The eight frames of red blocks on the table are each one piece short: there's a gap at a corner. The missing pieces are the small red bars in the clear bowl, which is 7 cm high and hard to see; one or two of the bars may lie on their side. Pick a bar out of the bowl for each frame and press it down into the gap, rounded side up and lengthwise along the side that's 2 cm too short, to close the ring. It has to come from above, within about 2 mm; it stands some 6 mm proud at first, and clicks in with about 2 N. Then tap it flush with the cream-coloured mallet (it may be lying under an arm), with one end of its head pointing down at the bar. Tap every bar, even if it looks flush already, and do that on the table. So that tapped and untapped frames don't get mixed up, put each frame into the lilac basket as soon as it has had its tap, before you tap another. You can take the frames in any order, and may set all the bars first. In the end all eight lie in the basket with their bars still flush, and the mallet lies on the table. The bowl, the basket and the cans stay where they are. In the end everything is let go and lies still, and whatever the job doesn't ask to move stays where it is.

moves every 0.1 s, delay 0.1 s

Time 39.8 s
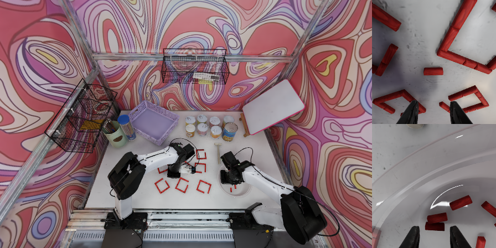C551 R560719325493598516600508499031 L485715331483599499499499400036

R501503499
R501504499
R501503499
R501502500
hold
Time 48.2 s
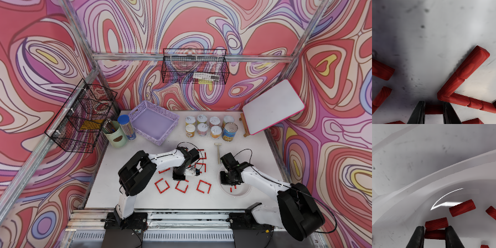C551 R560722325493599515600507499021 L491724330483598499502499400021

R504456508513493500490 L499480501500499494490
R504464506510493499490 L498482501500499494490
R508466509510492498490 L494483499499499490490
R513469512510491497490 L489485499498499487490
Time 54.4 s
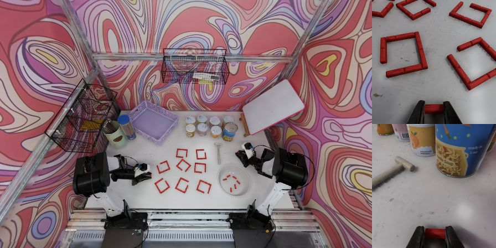C551 R587721370445544571580502560021 L453722330582555513517498401021

hold
hold
hold
hold
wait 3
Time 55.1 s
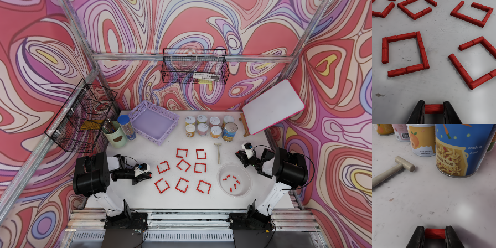C551 R587721370445544571580502560021 L453722331582556514517499401021

hold
hold
R500500500500500500521 L500500499500499500521
R500500500500500500521 L500500499500499500521
R500500500500500500517 L500500498500500500518
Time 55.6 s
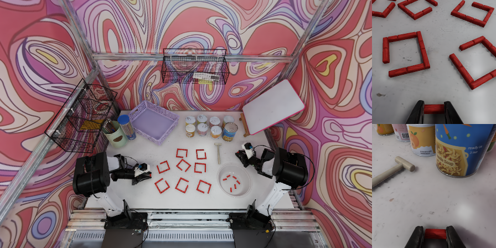C551 R587721370445544571580503560040 L453722331582556514517500401041

hold
R500493500 L500498499500499502500
R500485500 L501496498499498503500
R500476499497500497500 L502492499499496506500
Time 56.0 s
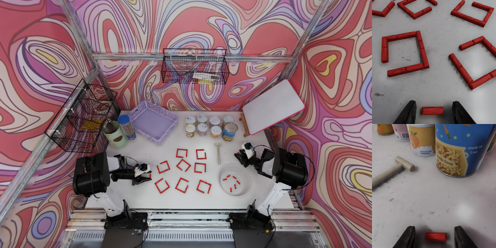C551 R587721370445544571580503560041 L453722330582556514518499402041

R500466500496500494500 L502489501499494509500
R501458496493500490500 L505486501498493511478
R499457490490499488500 L506485501497491513478
R497466484487499489500 L506488501496491512488
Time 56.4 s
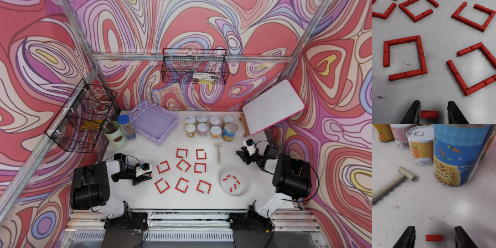C551 R588711370448548570581500559041 L455718330576562517521500402025

R494473473484499488478 L507487501495489512500
R493479465481500487478 L509486501494487513500
R493481463482500487488 L509486501494488513500
R493481459483500486500 L510484501494486513500
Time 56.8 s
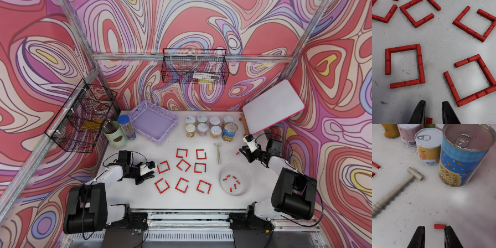C551 R586700365454562564580498560019 L459713329568571520527501404019

R494485455482500485500 L510484502492484514500
R494489456483500486500 L510482504494485513500
R494493454484500486500 L510478507495484514500
R495497451484500485500 L510478507495483514500
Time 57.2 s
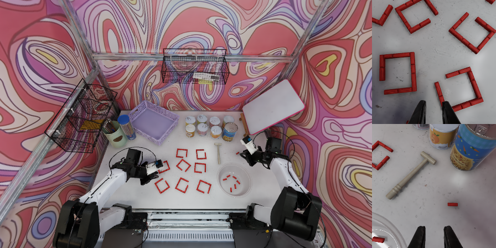C551 R584696354463575554580497560019 L465708327557580519534498406019

R496498454485500486500 L509480506496485513500
R496504453485501485500 L509479507496484514500
R496511452484502484500 L509480506495483514500
R497513456485502486500 L508482507496485513500
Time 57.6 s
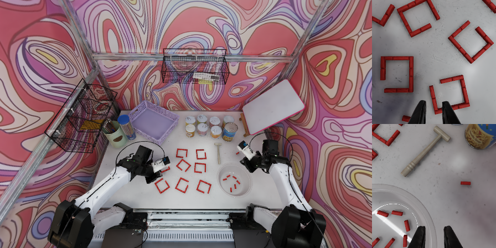C551 R581695342473586544579493561019 L471702326544588518542497409019

R500522457484503485500 L507485506496485513500
R502526462484504485500 L504487506496485513500
R502526466485504486500 L504487506496486513500
R504523475488505487500 L502489506497488511500
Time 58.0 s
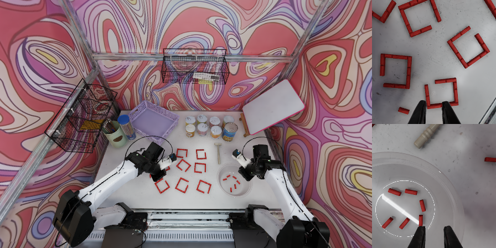C551 R578702331485594530577492563019 L476699326531594515551497414019

R506519484492505489500 L498491506498489509500
R506517488493504491500 L497493505499491507500
R506514493495504492500 L498493506500493506500
R504510496497503493500 L500493506501494505500
